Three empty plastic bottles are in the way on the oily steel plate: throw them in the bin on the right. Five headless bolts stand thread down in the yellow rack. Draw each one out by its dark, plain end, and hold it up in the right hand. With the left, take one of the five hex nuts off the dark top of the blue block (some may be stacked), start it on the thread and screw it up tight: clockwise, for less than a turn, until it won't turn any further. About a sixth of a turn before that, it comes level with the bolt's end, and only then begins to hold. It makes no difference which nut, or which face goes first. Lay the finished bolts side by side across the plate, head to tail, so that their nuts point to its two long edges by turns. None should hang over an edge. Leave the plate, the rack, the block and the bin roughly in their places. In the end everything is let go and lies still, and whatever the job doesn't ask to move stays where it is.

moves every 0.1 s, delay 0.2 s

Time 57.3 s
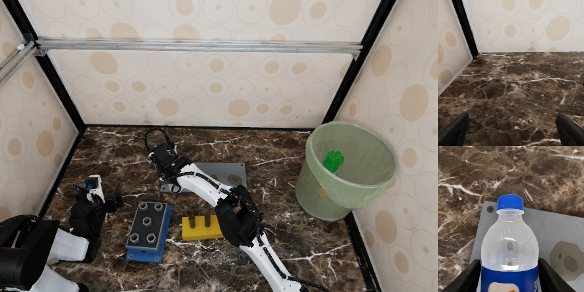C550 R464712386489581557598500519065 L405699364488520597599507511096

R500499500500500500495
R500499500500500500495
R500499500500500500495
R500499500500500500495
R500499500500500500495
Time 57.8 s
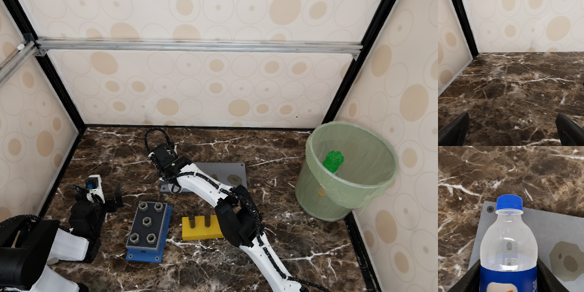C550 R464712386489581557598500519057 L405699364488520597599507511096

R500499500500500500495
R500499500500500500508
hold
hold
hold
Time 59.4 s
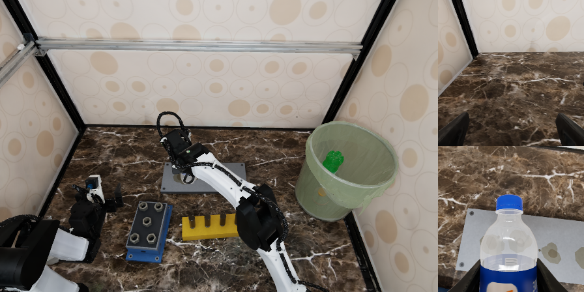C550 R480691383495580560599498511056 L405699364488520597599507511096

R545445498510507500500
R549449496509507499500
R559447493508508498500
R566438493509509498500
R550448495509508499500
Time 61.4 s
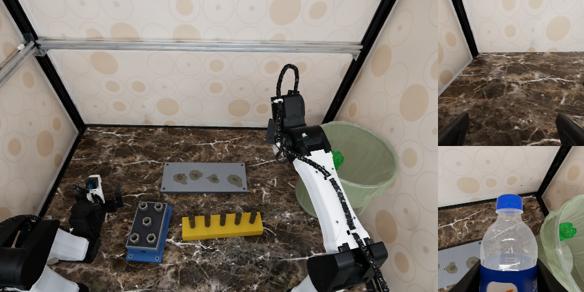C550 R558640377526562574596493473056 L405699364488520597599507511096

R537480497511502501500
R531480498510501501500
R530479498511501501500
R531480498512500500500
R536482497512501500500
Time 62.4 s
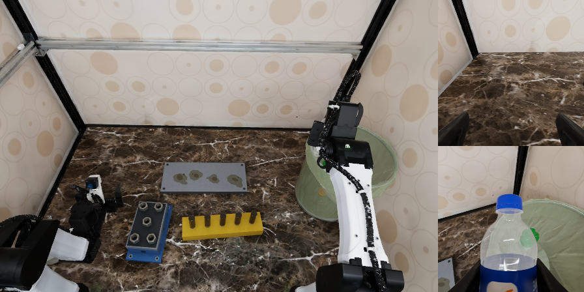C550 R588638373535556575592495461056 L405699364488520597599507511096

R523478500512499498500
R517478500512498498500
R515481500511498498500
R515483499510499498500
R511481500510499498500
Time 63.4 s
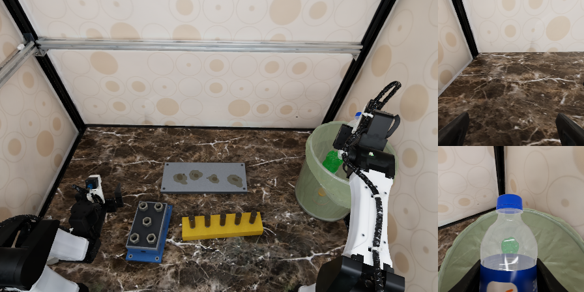C550 R606639372540551577589498455056 L405699364488520597599507511096

R504482500508498497500
R501483500508498498500
R498484501507498498500
R498484501508498498500
R498484501507498498500
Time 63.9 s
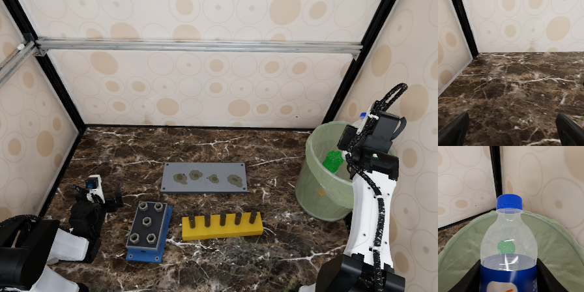C550 R609638371540549577589498454056 L405699364488520597599507511096

R498484501507498498500
R498484500507499498500
R499486499506500498500
R499490498504500499500
R500495499
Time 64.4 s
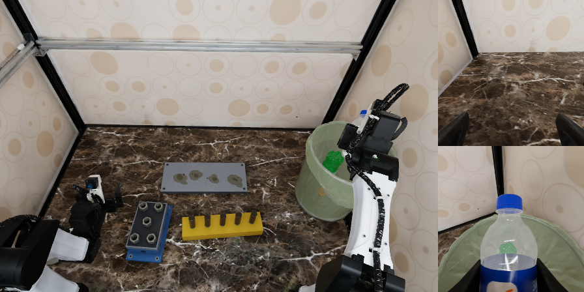C550 R609637372540547579590499456056 L405699364488520597599507511096

hold
R500503500
R500503500
R500503500
R500503500
R500503500
R500503500
R500503500
R500503500
R500503500
R500503500
R500503500
R500503500
R500503500
R500502500
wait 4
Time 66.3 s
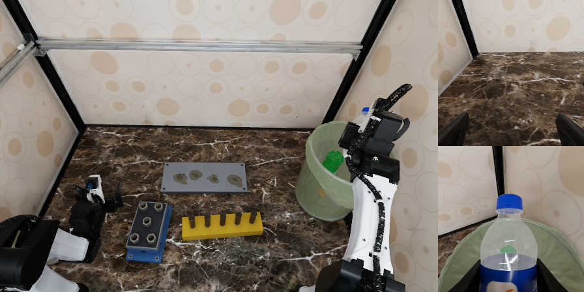C550 R609634371540543581590500456056 L405699364488520597599507511096

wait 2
R501500501500500500514 L500500499496501496460
R501500501500500500514 L500500498493501493460
R500500501500500500508 L502499497488502488466
L503500497484502484487
R487500495500498500500 L504508495478503481493
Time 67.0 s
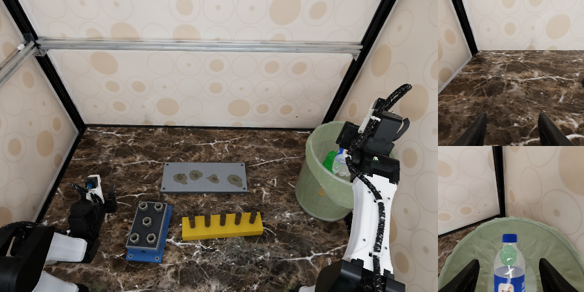C550 R609634371540543581590500456069 L405698363488522597599505511053

R474501490501495500500 L506516491474503479500
R463502484502493500500 L507523488473503480500
R456497479503492500500 L509524486474502481500
R456491477505492499500 L509521485477502482500
R470490483505495499500 L507515488483501487500
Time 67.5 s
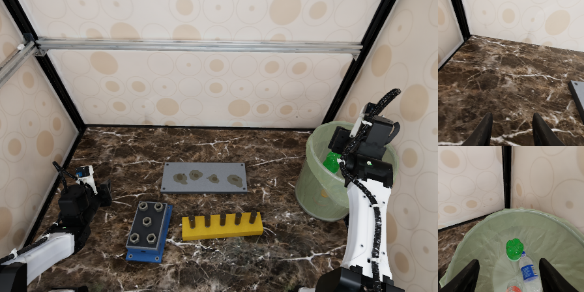C550 R601638369535546582592499461069 L405694363495541591599488510044

R472497484504496500500 L507509489486501488500
R470502485503496500500 L508505490486500488500
R462505483503494501500 L507500491486500486500
R472498486504496500500 L505498493489500489500
R474496485506497500500 L506500490488499489500
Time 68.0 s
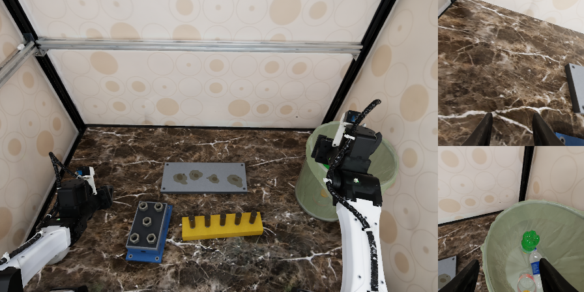C550 R586638364526544586596500471069 L407699360503559581596477513044

R472499485505497500500 L508502488487499488500
R464504482505495501500 L509500487485499487500
R475499487505497501500 L507499490489499489500
R477500487506498501500 L507502488487498489500
R475502487506498501500 L509505486485498488500
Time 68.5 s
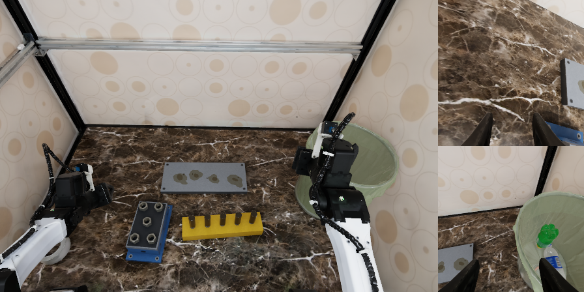C550 R571641358517542589598500481069 L408697358509568573593469518044

R466507484505495501500 L510504485483497487500
R477501488505498501500 L508503488487498489500
R479500488506499502500 L508504486486497489500
R476503488506498502500 L509506483484497489500
R468509485505496502500 L511504483483496488500
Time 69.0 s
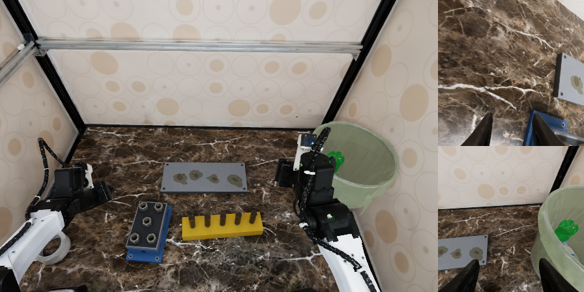C550 R559645353509541591600500490069 L410697356514575565589462524044

R479504489505498502500 L509503486486497490500
R481504490506499502500 L511503483485497490500
R478507489506499502500 L513504481483496489500
R470512486506497502500 L515503480482495488500
R479506490505499503500 L512503483485496490500
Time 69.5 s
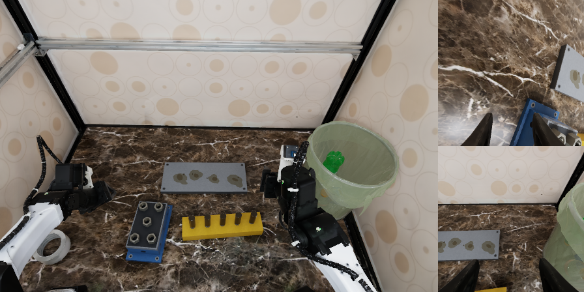C550 R546650349501539592600500499069 L412697352518582554584459534044

R482505492506500503500 L514503480484496490500
R480506491506499504500 L516503479483496490500
R472513487506497503500 L519502477481496489500
R480509491505499503500 L516502480484497491500
R482508492506499504500 L516503478483496491500
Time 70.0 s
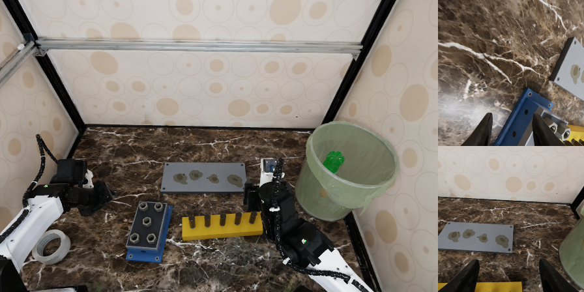C550 R533657344493537592600499508069 L415697348523587543578457545044

R480509492506499504500 L517503476482495491500
R472517489505497504500 L519502474480494490500
R479511492504498503500 L516501478483495491500
R480511494505499504500 L516501476482494491500
R478512493505499505500 L517501474481494491500
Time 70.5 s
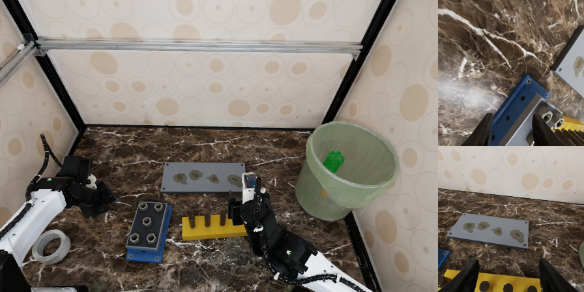C550 R522665339484535592598499518069 L419697344527591532573459555044

R471519489505496504500 L520501472479493491500
R479514493504498504500 L516500475482495492500
R481512493505498505500 L516500473481494492500
R478511493505498506500 L517500472480493492500
R472518489505496505500 L520499470478493491500
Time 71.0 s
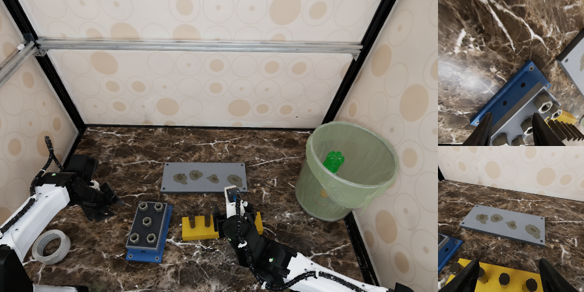C550 R512674335477534591597497525069 L423697340531593521567463564044

R479514493504498504500 L517499473481494493500
R480512493504498505500 L517499472481493493500
R478511493505497506500 L518499470480493493500
R472518489504495506500 L520498468478492492500
R480515492504497504500 L516498472480493493500
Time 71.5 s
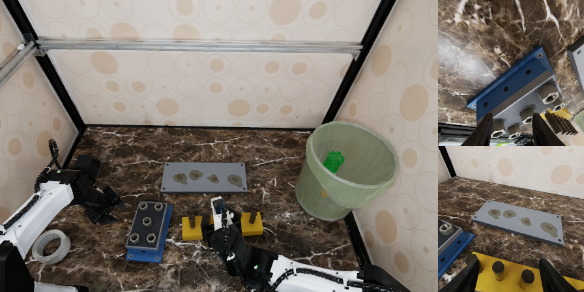C550 R503682332471532590595497532069 L427697335535593511561469573044

R480511493504497505500 L516497472479493493500
R480508494505497506500 L516497472479493494500
R479512492504497505500 L517496471479493494500
R483512492504497504500 L516496471480494494500
R487505494504498504500 L513496473482494495500
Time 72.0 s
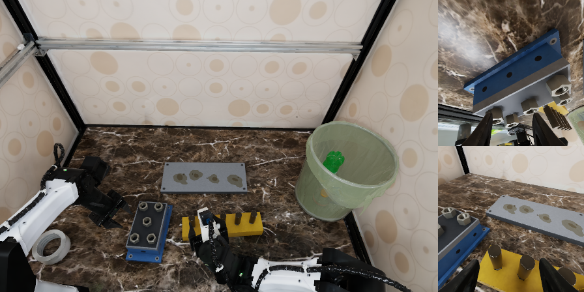C550 R492693328463530588592498540069 L433697330540592500553477582044

R493498498504500505500 L513496473482494495500
R498495499503501504500 L514496473482495495500
R501495500503501502500 L513497473481495495500
R503497500 L512497473482495496500
R503498499 L511497473482495496500
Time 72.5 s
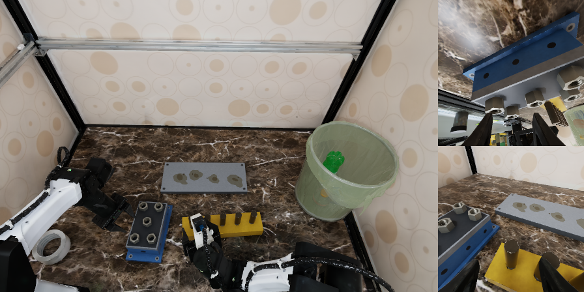C550 R487696327459527587590500543069 L436697326543590493548483586044

R503500499 L511496473482495496500
R503500499 L511497472482495496500
L509497474483496497500
L507498475484497497500
L504499477485498498500
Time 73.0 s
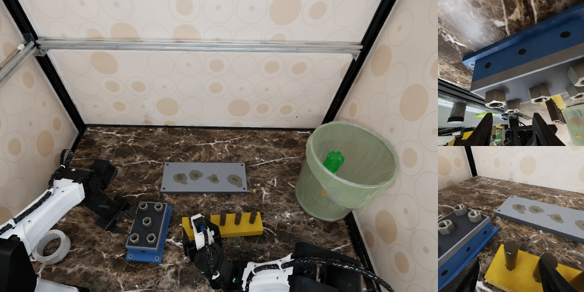C550 R487695327459526587590500543069 L439697324546588489544488589044

L503499478486498498500
L503499478487499498500
L503498478487499498500
L503498480488499499500
L502499483490499500500
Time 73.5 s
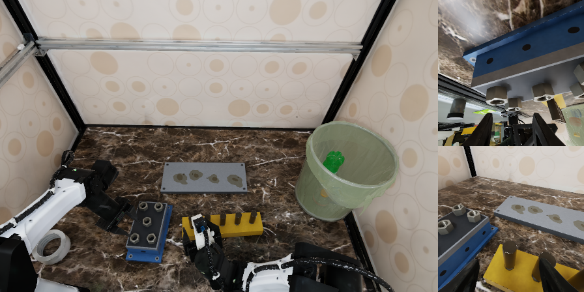C550 R487695327459525588591499542069 L440696322547587486543491590044

L501499487493499500500
L500499492496500500500
L499500495
L499500498
hold
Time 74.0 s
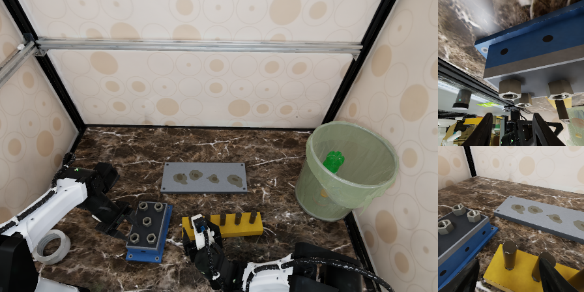C550 R487695327459525588591499542069 L441696318548585479542499591044

hold
hold
hold
R500500500500500500465 L499509501501499500500
R500500500500500500465 L499518501501498500500
R497505506500500500481 L500525502
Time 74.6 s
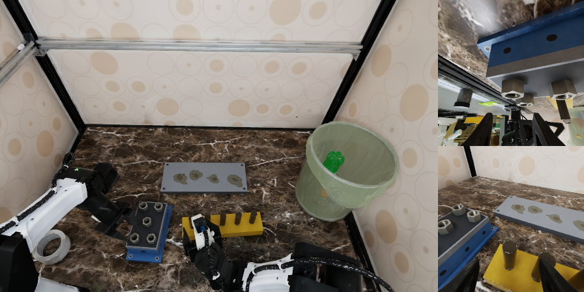C550 R487695327459525588591499542061 L440696318548585478542500591044

R495510510 L501525506
R495510510 L501518509503498500500
R493508511 L501510509503498500500
R491503512500499503500 L501504508503498500500
R490503512500499503500 L500502506
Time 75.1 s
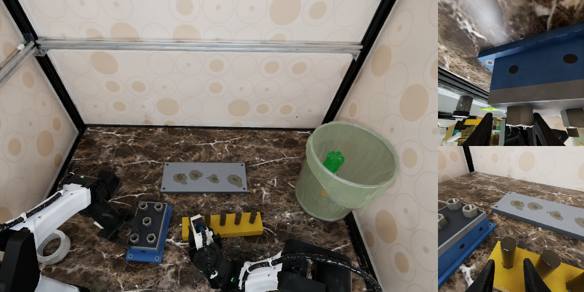C550 R487699328460527588591497542034 L440704316547585477542502591044

R490500510501499503500 L500502505
R488496509501498504500 L500502504
R487494510501498505500 L500501503
R487495511501499504500
R487497511501499504500
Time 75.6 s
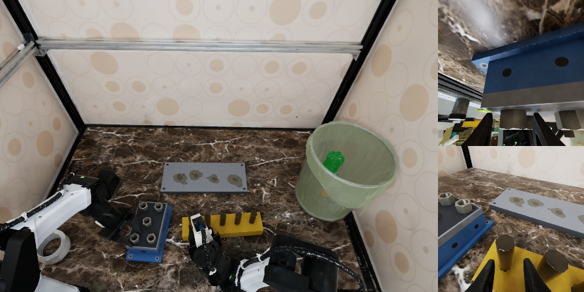C550 R487703330461528587591497542034 L440704318548585479541500591044

R487497510501499503500
R489495509501499504500
R490493507502499504500
R491492506502499504500
R492493505501499503500
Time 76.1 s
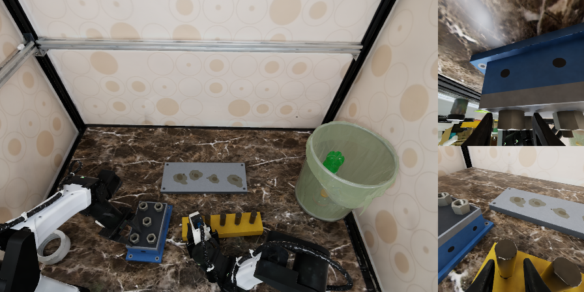C550 R486705332461529587591497542034 L441704318548585480541499591044

R492493505501499503500
R493493505501499503500
R494494504
R496497503
R497499501
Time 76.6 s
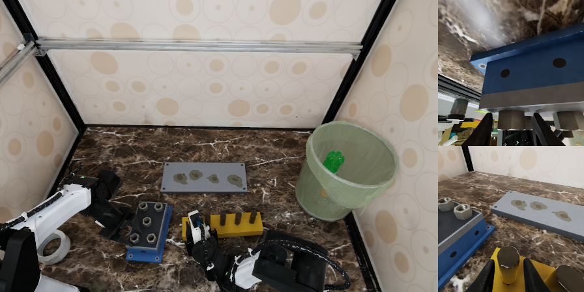C550 R484703334460526588591499542034 L441704318548585479541499591044

hold
hold
hold
hold
R501500500500500500481 L500500499500501500476
R500500500500500500481 L500500499500500500476
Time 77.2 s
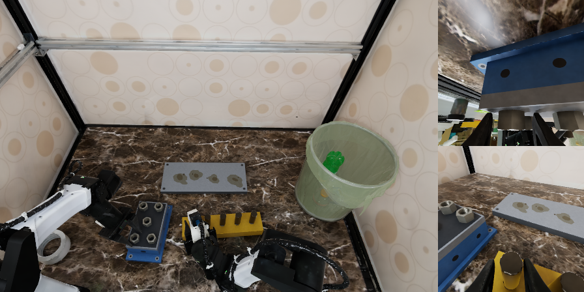C550 R483703334459526587590500543034 L441704318548585479541499591044

R500500500500500500489 L500500500500500500487
R500500500500500500494 L500500500500500500494
R500500500500500500494 L500500500500500500494
R500500500500500500494 L500500500500500500495
R500500500500500500504 L500500500500500500504
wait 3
R499492501502501504500 L500493500
R498484502503501508500 L500487500
R498482502504501508500 L503478503503500498500
R498481502504501509500 L506470508508499496500
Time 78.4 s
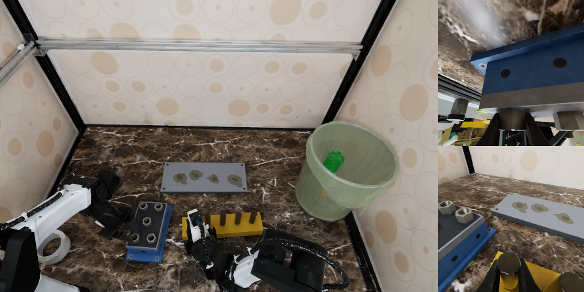C550 R483703334459526588591500542021 L440704318548585479541500591026

R498476502504501510500 L510469514512499493500
R498472502505501511500 L513470516515498491500
R498465502505501513500 L516474518515497489500
R499458502506501515500 L518475521517497488500
R499449502507501518500 L519476522518498488500
